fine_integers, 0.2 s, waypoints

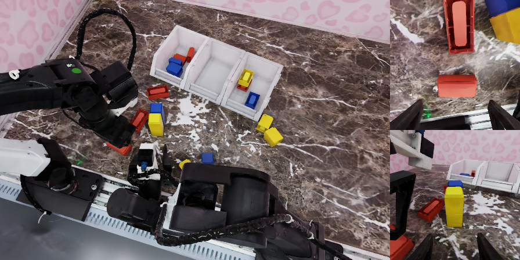R 130 96 56, 96 26 -13, 26 -96 0, 54. L 136 208 67, 3 -2 -100, -26 -97 1, 79. Camera -93 -75 714, 42 11 -90, 27 -96 1
12986,9609,5638,-22170,-2989,-19458,5384,13594,20804,6658,31042,-4032,538,7855

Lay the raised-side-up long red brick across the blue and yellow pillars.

12999,9609,5641,-22171,-2984,-19459,5458,12842,21087,6180,31112,-3890,-4,7946
